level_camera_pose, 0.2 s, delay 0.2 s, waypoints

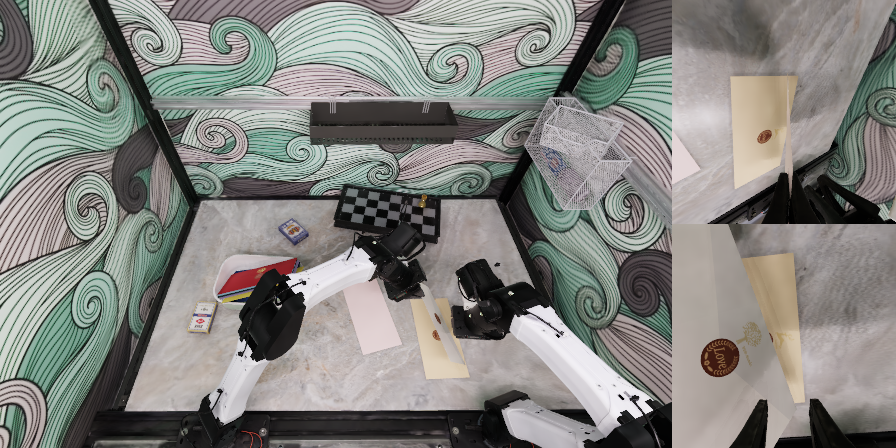R 307 771 327, 2 97 22, 100 0 -6, 32. L 214 759 415, 62 78 -2, 77 -61 19, 1. Camera 884, 0 76 65, 100 0 0
R577693332502597522600500494032 L553690354562578498577439519001

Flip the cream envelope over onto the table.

R567687327511591539599487502036 L536678355541591508588458524000
